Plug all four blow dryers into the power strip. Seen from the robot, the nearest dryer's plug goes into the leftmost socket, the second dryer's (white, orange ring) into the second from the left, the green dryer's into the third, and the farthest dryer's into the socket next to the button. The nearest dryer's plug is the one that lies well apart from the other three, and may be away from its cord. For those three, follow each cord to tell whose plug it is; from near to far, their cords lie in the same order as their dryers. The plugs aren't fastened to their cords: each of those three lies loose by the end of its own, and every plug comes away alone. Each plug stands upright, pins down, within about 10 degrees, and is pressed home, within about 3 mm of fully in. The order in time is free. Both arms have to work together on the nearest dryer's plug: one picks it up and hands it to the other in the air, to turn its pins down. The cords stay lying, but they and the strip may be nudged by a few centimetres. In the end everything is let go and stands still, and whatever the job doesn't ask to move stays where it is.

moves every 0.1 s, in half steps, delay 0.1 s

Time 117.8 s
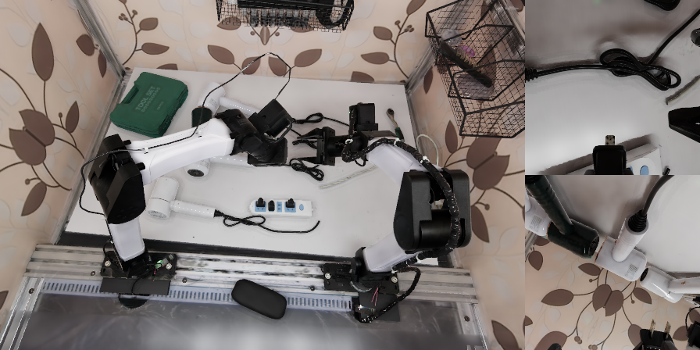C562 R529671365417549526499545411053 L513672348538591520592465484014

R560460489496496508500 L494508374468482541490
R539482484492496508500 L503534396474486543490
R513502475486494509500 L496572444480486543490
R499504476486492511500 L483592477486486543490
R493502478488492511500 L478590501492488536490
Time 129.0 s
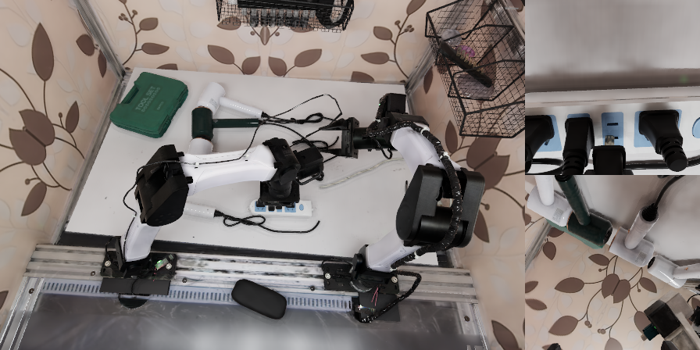C562 R540663365415546526497546411053 L513690326505600499600495497014

L500508504
L500508504
L500506502
L500504504
hold
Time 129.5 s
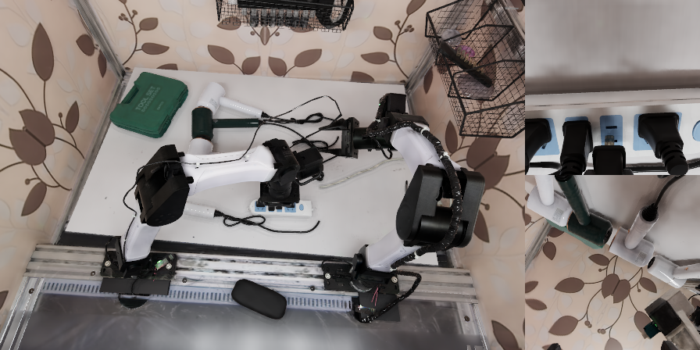C562 R540663365415546526497546411053 L514691326505600499600495497014

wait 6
L500502500
L502502502
L504502502
L504502502
L504502502
L504502502
L506502502
L506502502
L506502502
L504502502
L504502502
L504504502
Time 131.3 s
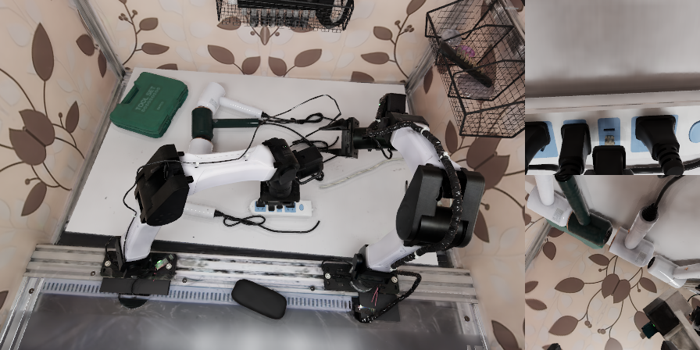C562 R540663365415546526497546411053 L514691327506600500600494497014

L502504500
L498506500
L498506498
L498504498
L498504498
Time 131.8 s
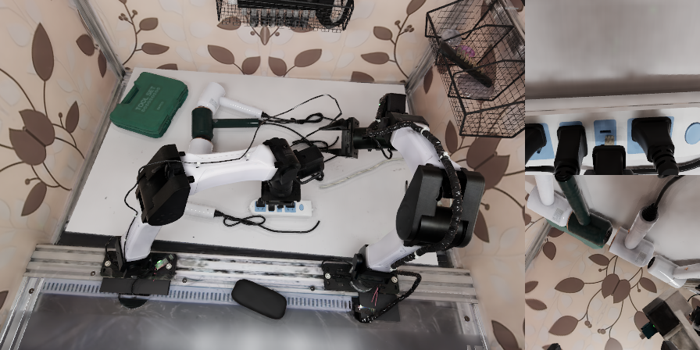C562 R540663365415546526497546411053 L515691327506600500600494497014

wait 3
L496502498
L494502498
L494502498
L494502498
L496500498
L496500498
hold
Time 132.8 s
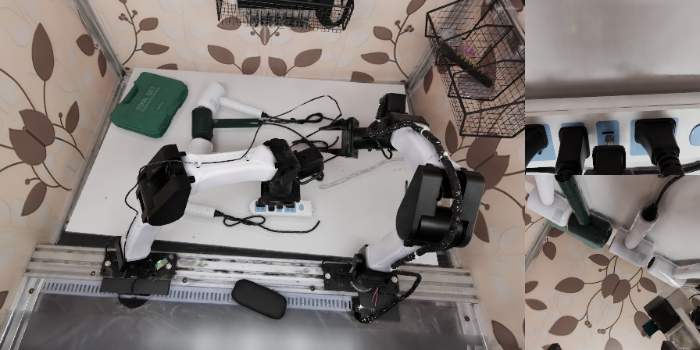C562 R540663365415546526497546411053 L514692327505600499600495497014

hold
L500494500
L502494500
L502494500
L502494500
L500494500
L500494500
L500494500
L502492500
L502494500
L502488500
L502482502
L506486504
L510490504
